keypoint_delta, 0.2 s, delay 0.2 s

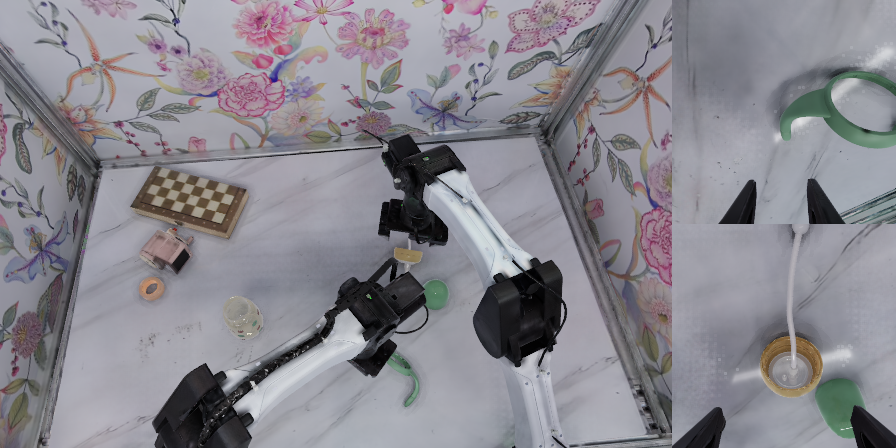R 129 804 399, 0 100 0, 98 0 -18, 81. L 23 821 175, -2 100 -1, 78 1 -62, 32. Camera 902, -2 88 47, 100 2 0

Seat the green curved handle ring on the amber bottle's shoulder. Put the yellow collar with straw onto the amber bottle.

R501506499506501495497499497 L502522500499500504506501499
